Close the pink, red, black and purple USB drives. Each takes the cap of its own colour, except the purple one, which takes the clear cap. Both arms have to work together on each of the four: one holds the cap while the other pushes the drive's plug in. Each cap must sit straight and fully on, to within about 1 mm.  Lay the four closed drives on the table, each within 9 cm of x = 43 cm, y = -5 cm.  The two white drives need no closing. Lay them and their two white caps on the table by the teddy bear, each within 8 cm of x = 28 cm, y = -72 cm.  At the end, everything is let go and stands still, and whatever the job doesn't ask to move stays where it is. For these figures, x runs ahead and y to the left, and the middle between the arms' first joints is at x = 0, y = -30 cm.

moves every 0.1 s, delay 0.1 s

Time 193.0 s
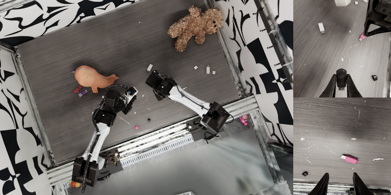C588 R521825265499600498587502549041 L482817259559571539567485427017

R463512450502496501500 L478408526532499463500
R466513448502496502500 L472406515534503466500
R471515446502496502500 L474414502533506474500
R475517445502496502500 L479421494532509480500
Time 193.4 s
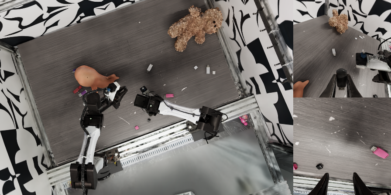C588 R510829245500600498581501559041 L471801268572537558568477431017

R482520454501497502500 L492440490525509489500
R488523463501499502500 L500456491519508494500
R495518482 L505467493514507498500
R499513494 L503475494511504499500
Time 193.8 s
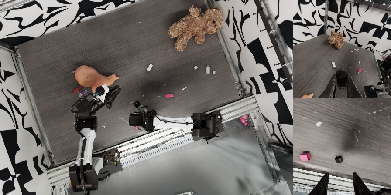C588 R505833229499600498576502564041 L467789268578518560563480425017

R500508500 L502479495509503500500
R501507502 L501480496509502500500
R503507502 L501481497509502501500
R503507502 L501481497509502501500
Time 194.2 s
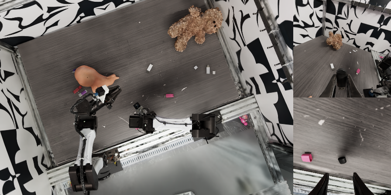C588 R504834228497600498578503563041 L467788267579516559561480423017

R504507502 L501482497509501501500
R504507502 L500482498509501501500
R504507501 L500482498509501501500
R504507502 L500481498509501501500
R504507502 L500482498508501501500
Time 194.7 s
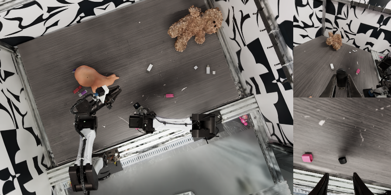C588 R504834228497600498578503563041 L467788267579516559561481423017

R504507502 L500482498508501501500
R504507502 L500482498508501501500
R504507502 L501482498508501501500
R504506501 L500482498508501501500
R503504501 L500483498508501501500
R501501502 L500484499507501501500
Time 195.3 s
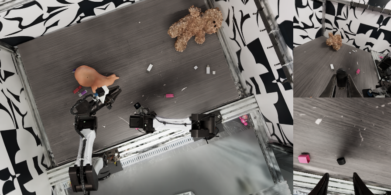C588 R505836228498600498578502563041 L468787267580515559561481423017

R500501502 L500485499507501501500
L500485499507501501500
L500485499507501501500
L500485499507501501500
L500485499507501501500
L500486500507500501500
L499489501505500501500
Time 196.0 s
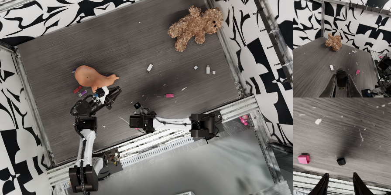C588 R504836228498600499578503563041 L468786266580514558560483422017

L499493502504500501500
L499495502
L499495502
L499496502
L499496502
R500501500500494500500 L499496502
R500503500500488500500 L499496502
